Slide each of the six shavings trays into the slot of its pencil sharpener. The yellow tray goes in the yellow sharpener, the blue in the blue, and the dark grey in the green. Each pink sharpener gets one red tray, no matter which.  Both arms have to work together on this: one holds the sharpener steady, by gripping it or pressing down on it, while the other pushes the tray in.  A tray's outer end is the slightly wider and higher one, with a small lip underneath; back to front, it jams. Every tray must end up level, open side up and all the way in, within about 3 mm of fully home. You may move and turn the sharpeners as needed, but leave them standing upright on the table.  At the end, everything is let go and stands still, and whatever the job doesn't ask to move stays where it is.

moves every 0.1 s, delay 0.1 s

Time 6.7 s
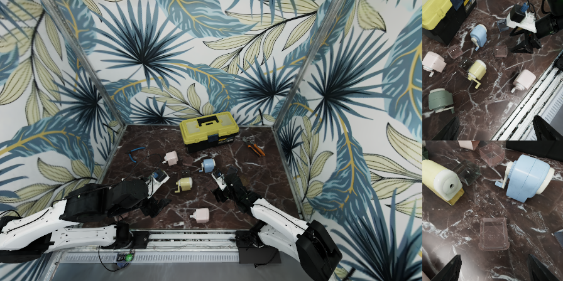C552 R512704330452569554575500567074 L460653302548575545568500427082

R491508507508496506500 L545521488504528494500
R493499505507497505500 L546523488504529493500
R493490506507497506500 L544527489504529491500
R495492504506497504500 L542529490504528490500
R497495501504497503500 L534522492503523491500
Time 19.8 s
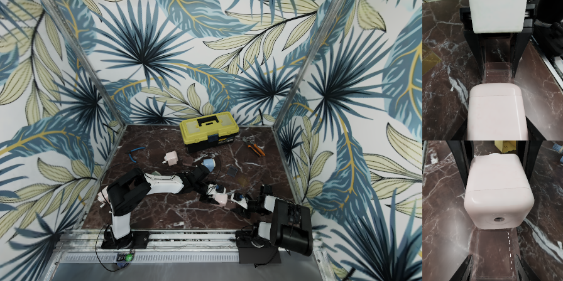C552 R532720311422559521528503596047 L517711316576562480475500403053

R511499501503498497500 L498501500
R511499501503497497500 L498501500
R511499501502498497500
R509500501502497496500
R506500501502497496500
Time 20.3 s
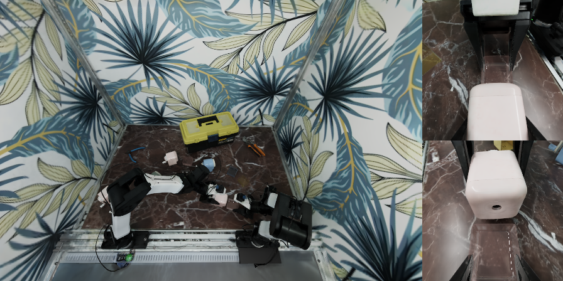C552 R535719310421558522528502596047 L517711316576562480475500403053

R505501501501498496500
R505502502501498496500
R505502503501499496500
R505502503501499496500
R505502503500500497500
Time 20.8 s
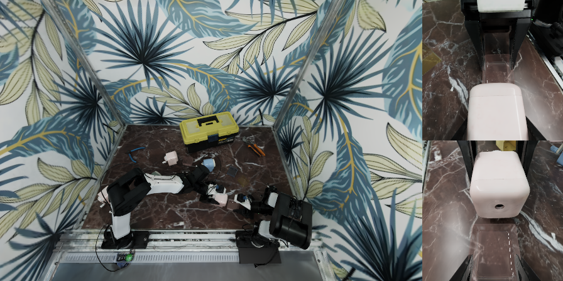C552 R536719310422558521526500596047 L517711316576562480475500403053

R504501502
R502501501
hold
hold
hold
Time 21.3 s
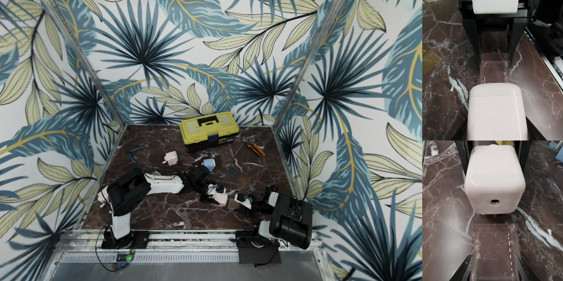C552 R537719311423560521526499596047 L517711316576562480475500403053

hold
R497500501500498500500
R495500503500497500500
R492500505
R491500507
R488498508
R487496508
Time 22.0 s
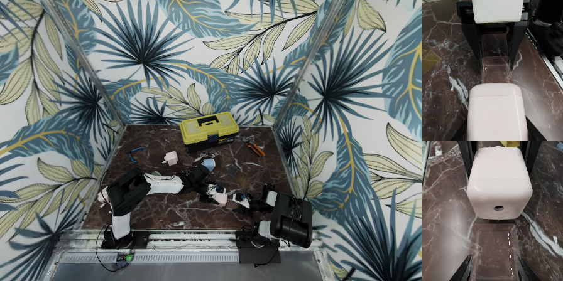C552 R534720311422561518522500597048 L517711316575563480475500403053

R489496506
R490498505500503502500
R489499505500503503500
R488500505501502503500
R488499505502502503500
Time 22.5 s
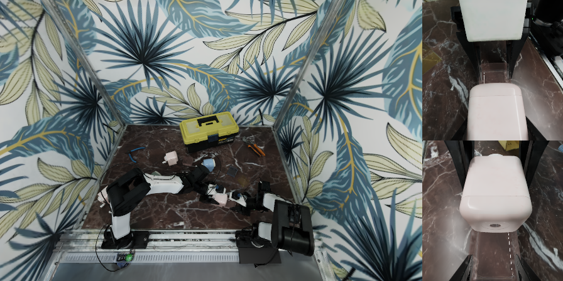C552 R531720312424562517523500597048 L517711316575563481475500403053

R489499506502502502500
R489499506502502502500
R492499505502501502500
R496499504
R498499503
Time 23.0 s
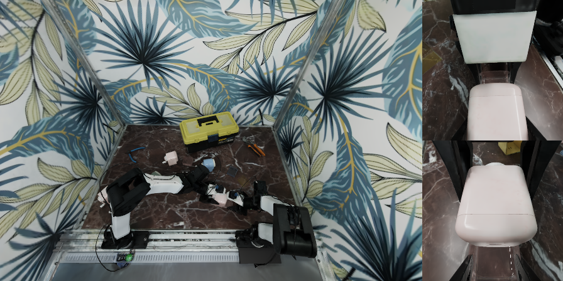C552 R527720313423561518523501597048 L516711316575563481475500403053

R498500501
R498500501
R498500500
R498499500
R498499500
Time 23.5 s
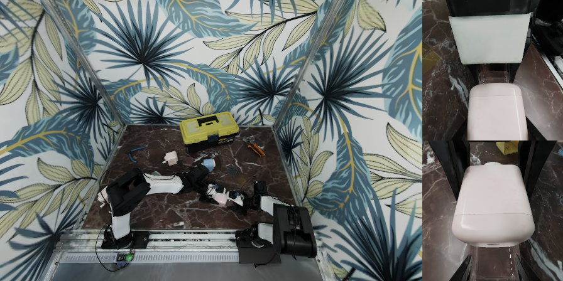C552 R527720314423561519524501597048 L516711316575563481475500403053

R498499500
hold
hold
hold
hold
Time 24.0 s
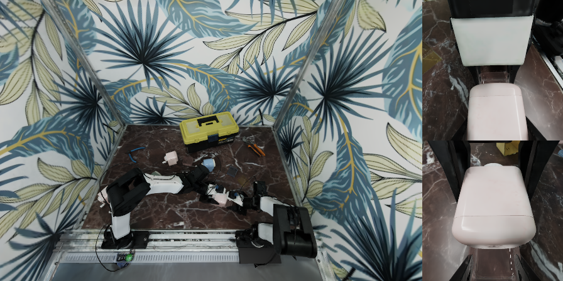C552 R527720314423561519524500597048 L516711316575563481475500403053

R494499501
R489500502
R490500503500500500528
R496500503500502500528
R501501504500503499518
R502501504
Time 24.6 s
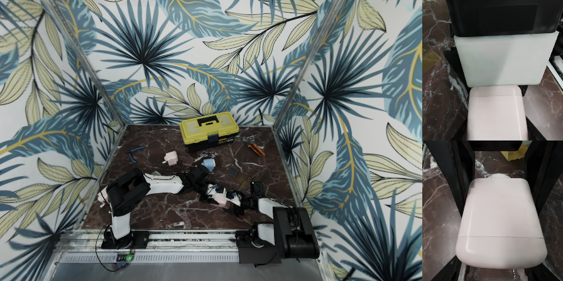C552 R524719313422560518523500597074 L516711316575563480475500403053

R516502501501501502500
R529503497501500505500
R533501494502499507500
R525496490505493508500
R510493489507491506500
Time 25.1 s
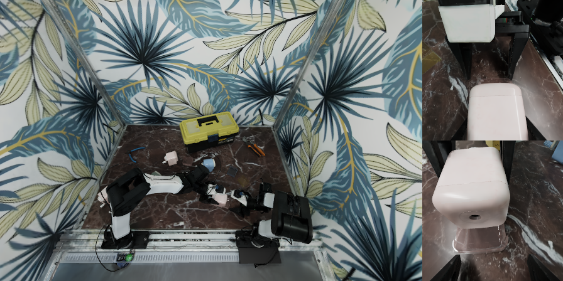C552 R533722315421557523530504595075 L516711316575563480475500403053

R501493491506492505500
R496494492504493503494
R497496495502496503494
R498497497500498502488
R498497498499499502488
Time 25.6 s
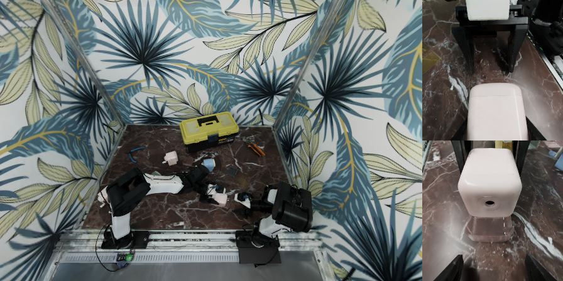C552 R535721313418554521524498597068 L516711316575563480475500403053

R497497499499499502488
R496498500499499502488
R493499501499499501488
R491499502499500501488
R489499504500501501488
